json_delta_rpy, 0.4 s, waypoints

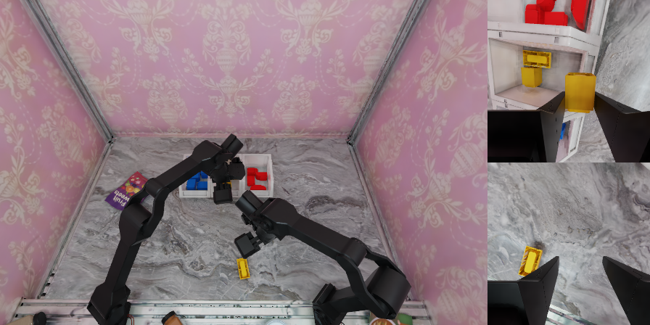R 201 -129 101, 20 3 -98, 51 -85 8, 55. L 409 11 99, 25 -6 -97, -96 -14 -24, 29. Camera -121 -64 880, 63 0 -78, 1 -100 0

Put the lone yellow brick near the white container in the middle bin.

{"right": {"position": {"x": -59.1, "y": 52.6, "z": -44.7}, "rotation": {"roll": 2.1, "pitch": 4.4, "yaw": -16.1}}, "left": {"position": {"x": 65.2, "y": 15.1, "z": -27.9}, "rotation": {"roll": 6.2, "pitch": -8.9, "yaw": -5.4}, "grip": 0.00}}
